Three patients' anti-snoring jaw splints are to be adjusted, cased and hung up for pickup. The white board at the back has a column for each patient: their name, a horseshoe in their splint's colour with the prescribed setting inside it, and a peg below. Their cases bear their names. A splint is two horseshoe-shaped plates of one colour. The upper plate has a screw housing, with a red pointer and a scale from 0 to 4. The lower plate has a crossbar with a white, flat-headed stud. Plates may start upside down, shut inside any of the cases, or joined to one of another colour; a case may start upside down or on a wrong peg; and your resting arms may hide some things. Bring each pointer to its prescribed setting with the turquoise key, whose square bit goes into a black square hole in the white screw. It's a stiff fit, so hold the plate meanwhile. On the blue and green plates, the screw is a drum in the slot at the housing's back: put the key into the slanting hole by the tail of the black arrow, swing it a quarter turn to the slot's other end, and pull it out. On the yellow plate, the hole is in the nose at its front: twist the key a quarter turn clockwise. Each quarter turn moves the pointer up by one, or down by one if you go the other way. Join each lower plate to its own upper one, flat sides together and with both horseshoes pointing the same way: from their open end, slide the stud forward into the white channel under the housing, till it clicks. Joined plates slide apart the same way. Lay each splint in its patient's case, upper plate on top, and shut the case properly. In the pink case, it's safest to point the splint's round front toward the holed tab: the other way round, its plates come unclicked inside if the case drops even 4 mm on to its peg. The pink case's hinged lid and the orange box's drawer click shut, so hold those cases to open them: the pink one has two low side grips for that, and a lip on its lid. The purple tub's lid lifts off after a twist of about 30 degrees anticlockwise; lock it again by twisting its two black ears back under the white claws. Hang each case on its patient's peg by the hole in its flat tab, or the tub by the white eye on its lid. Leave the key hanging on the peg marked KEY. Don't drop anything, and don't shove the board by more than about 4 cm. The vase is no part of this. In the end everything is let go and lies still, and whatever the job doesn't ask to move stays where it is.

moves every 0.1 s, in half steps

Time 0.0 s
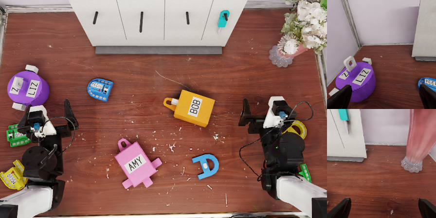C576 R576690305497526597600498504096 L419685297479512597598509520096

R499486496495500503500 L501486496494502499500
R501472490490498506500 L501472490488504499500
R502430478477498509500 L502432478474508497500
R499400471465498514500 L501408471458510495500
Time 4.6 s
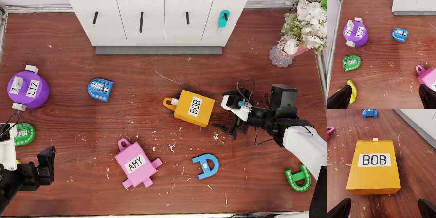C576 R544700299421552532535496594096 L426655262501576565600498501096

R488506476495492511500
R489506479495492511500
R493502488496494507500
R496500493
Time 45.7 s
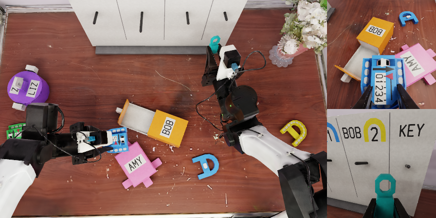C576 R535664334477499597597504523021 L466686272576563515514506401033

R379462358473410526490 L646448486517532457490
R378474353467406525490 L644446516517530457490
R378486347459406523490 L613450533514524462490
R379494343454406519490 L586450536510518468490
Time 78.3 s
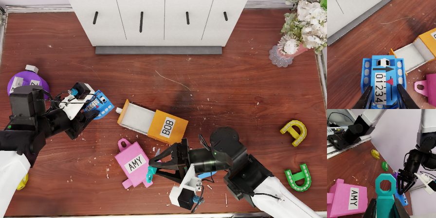C576 R496665252403520488476424560022 L450686296553570548571494430034

L384596565492458508490
L397586565502476507490
L429570550509490504490
L457558539511498505490
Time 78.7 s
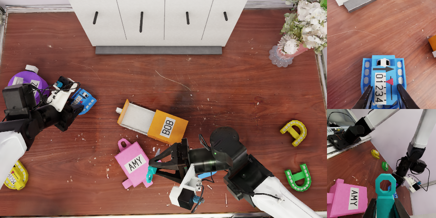C576 R496665252403520488476424560022 L434704303543575550582491443033

L483538527514502503490
L495526521514504502490
L498516516512502501490
L498512514511502499490
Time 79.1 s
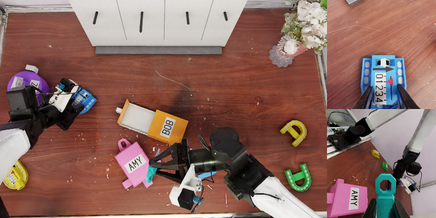C576 R496665252403520488476424560022 L433709304543574552581494442034

L498510508506500500490
L499510504
L498508500
L499508498
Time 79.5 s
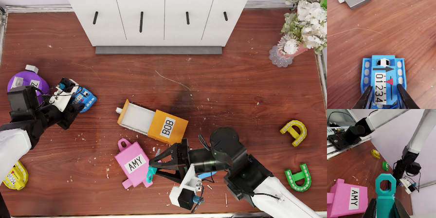C576 R496665252403520488476424560022 L433709306543572554581496441034

L499508498
L499508498
L499508498
L499508496
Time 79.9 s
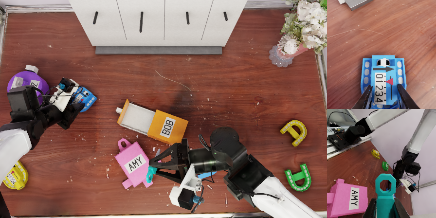C576 R496665252403520488476424560022 L433709306543572555581497441034

L499506496
L499506496
L499506496
L499506496
L499506496
L499506496
L499506496
L499506496
L499506496
L499506496
L499506496498500500521
L499506498498500500521
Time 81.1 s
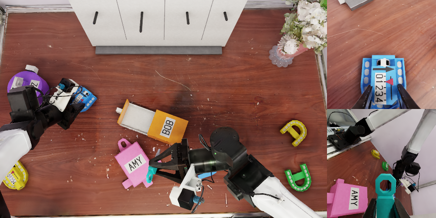C576 R496665252403520488476424560022 L433709306543572555581496441034

L500504498498500500519
L497500503
L488490497
L483480487
L472458474495494503500
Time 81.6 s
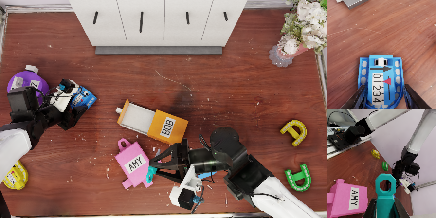C576 R496665252403520488476424560022 L433710305544572554580494441053

L462438461493490502500
L468426465480472499511
L479418478468456494511
L485422494454432493506
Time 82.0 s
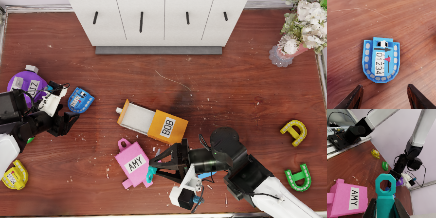C576 R496665252403520488476424560022 L427705298537580547589484457063

L485426502446414492500
L479442493443400496500
L468458481442388502500
L456476472444380508500
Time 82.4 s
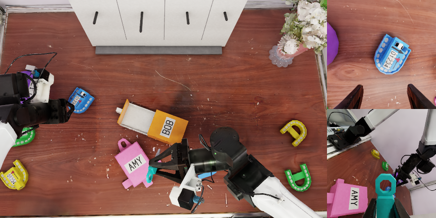C576 R496665252403520488476424560022 L424698297519593533597478507063

L450486469447376515500
L448484468458374526500
L445476472466374535500
L445472472480374546500
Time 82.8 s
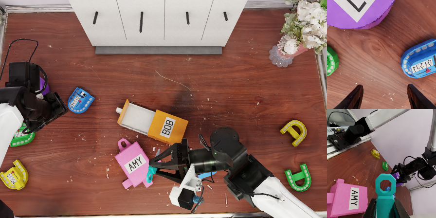C576 R496665252403520488476424560022 L418700292494599510577498563063

L440470474490374555500
L440470470502376566500
L437470472512380573500
L435468473527390581500
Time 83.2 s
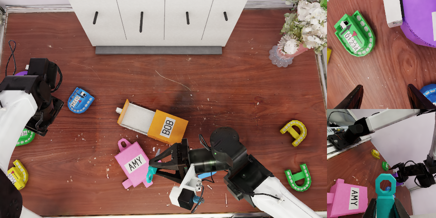C576 R496665252403520488476424560022 L411700286464593491528520594063

L432464474537398588500
L433470481539418580500
L432480483538438570500
L443488488529462549500
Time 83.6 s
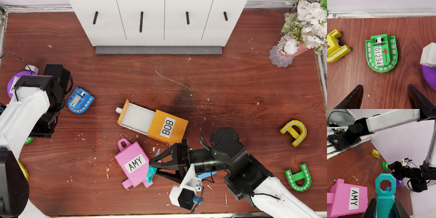C576 R496665252403520488476424560022 L403701282439577482484510598063

L456490493521478532500
L473486508518490519500
L481484512514496512500
L489482512510500509500
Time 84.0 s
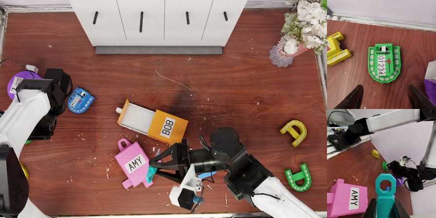C576 R496665252403520488476424560022 L400702281434573482477504597063

L492482508508500508500
L492482506506500508500
L492482506504500507500
L495482505505502505500
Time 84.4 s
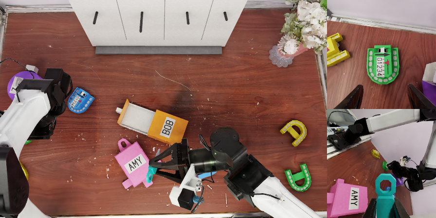C576 R496665252403520488476424560022 L399701281433572482477502597063

L497484505
L499486504
L499488504
L501490504
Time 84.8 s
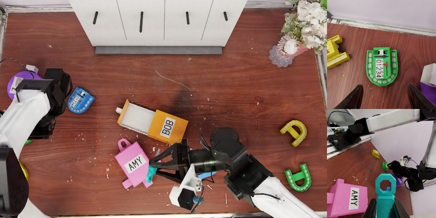C576 R496665252403520488476424560022 L399700282432571483477501597063

L501492502
L501496502
hold
hold
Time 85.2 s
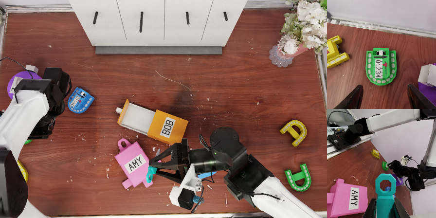C576 R496665252403520488476424560022 L399700282432571484477500597063

hold
L500504500
L499506498
L493512494
L490520491
L481528485497498497500
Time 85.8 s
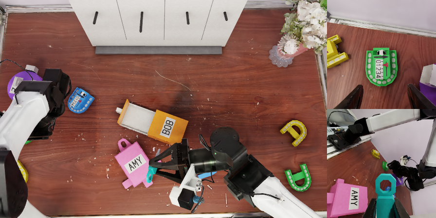C576 R496665252403520488476424560022 L399701281432571484477499597063

L477532486
L480526491
L483526494
L484526496
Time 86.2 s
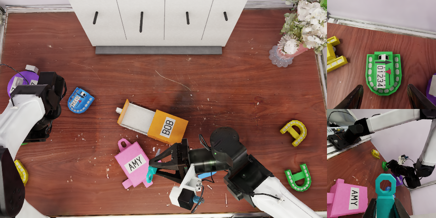C576 R496665252403520488476424560022 L395704280432572483476500597063

L483528494
L487522493
L489520495
L489520495
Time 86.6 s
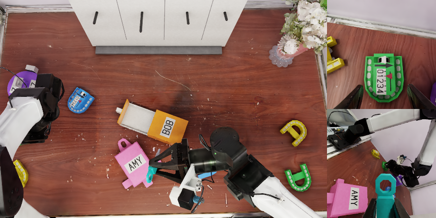C576 R496665252403520488476424560022 L394706279433572484476500597063

L487520495
L485520492
L487520495
L491518494
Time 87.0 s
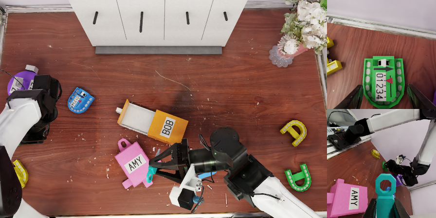C576 R496665252403520488476424560022 L392708279433572484476499597063

L493516494
L493514494
L494512492
L494512492
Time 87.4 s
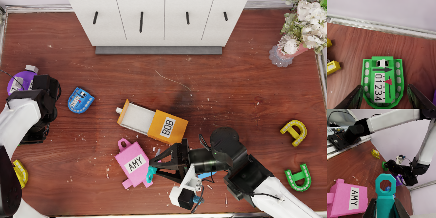C576 R496665252403520488476424560022 L392708279433572485476499597063

L496512493
L498512493496500501460
L497510495496500501460
L499510496496500501460
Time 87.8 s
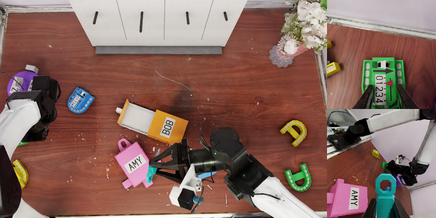C576 R496665252403520488476424560022 L391708279432572484476499597033

L499508496496500499467
L501508496496500499467
L501508496496500499467
L501508496
L501508496
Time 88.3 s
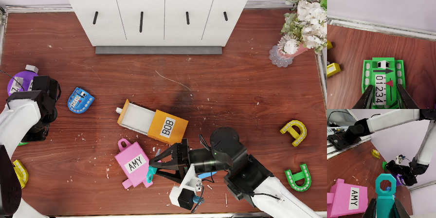C576 R496665252403520488476424560022 L391708279432572484476499597033

L501508496
L501508496
L501508496
L501508496
L501508496
L501508496
R502494507490508499490 L501500496
R506488516482516499490 L501494496
R516470535457536499490 L505464497497502497490
R525456554435552502490 L507436496495504495490
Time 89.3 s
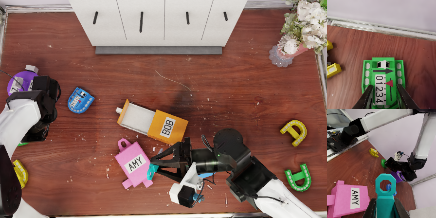C576 R496664253402520492480429567022 L391708279432571484477500597033

R532444568415566509490 L534416496490522481490
R535442575401574514490 L560400499490540466490
R536446579394574527490 L598406496484568449490
R536446584392574534490 L627424495477592436490
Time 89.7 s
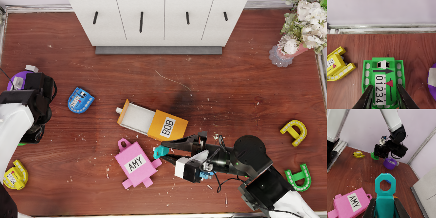C576 R502653264403515520514467593022 L398696278439579491497509600033

R536448584394572545490 L644442493474610431490
R537446582399570555490 L648454488474620431490
R531456564421558552490 L649458484479626435490
R527468548441546545490 L649458482485630438490
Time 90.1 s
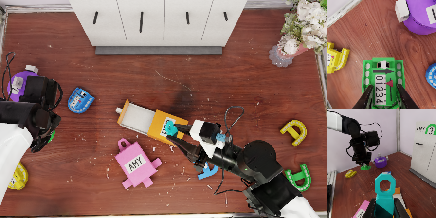C576 R507648273411512544545517587022 L416689277465594508553513584033

R519484530465530532490 L649456484494634443490
R513494514482518520490 L650454487502636445490
R505492505495510513490 L648454486511638447490
R501486502502506509490 L649452489520638447490
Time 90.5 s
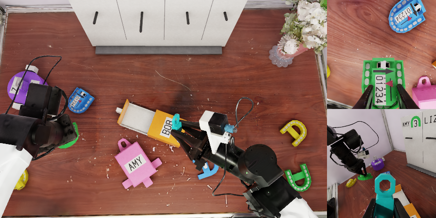C576 R509650276415512551552532579022 L434684275497599516594498535033

R499478504506502508490 L649452491530638448490
R499480504507502506490 L652450495538638448490
R500482502507502506490 L653448498548636448490
R500482502507502506490 L655444498557636446490
